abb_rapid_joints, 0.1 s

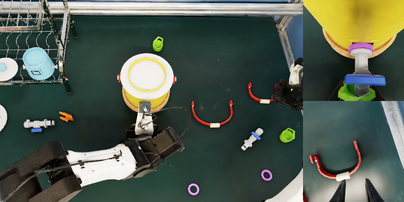R joints -24 110 73 -32 -7 -3, 393 -465 52, 37 -3 -93, -34 -93 -10, 33. L joints -62 115 65 -10 -41 -49, 303 -21 42, 76 0 -65, -2 -100 -2, 35. Camera -4 4 866, 43 -6 -90, -3 -100 5
T_ROB_R: MoveAbsJ [-24.2,110.2,72.5,-32.3,-7.1,-2.7], vmax, fine, tool0;
T_ROB_R: g_MoveTo 32.6;
T_ROB_L: MoveAbsJ [-61.7,115.2,64.6,-10.3,-41.3,-49.0], vmax, fine, tool0;
T_ROB_L: g_MoveTo 35.2;

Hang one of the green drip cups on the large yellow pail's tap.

T_ROB_R: MoveAbsJ [-23.8,113.5,79.9,-49.7,-8.0,5.2], vmax, fine, tool0;
T_ROB_R: g_MoveTo 33.6;
T_ROB_L: MoveAbsJ [-61.9,115.1,64.2,-8.9,-39.9,-48.9], vmax, fine, tool0;
T_ROB_L: g_MoveTo 19.5;
